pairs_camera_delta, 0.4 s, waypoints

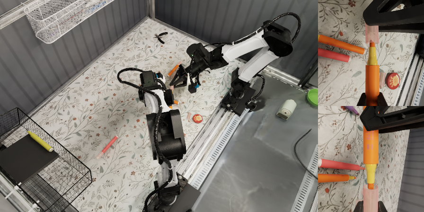R 67 -100 1119, -78 56 28, -58 -50 -64, 14. L 50 -24 1064, 48 5 88, 86 -21 -46, 14. Camera 998, 0 -55 -84

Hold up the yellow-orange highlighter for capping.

R: position x=-2 y=+13 z=-9 rotation rx=+0.6 ry=+1.1 rz=+1.6 grip=-14 | L: rotation rx=-0.1 ry=+0.0 rz=+0.6 grip=-14
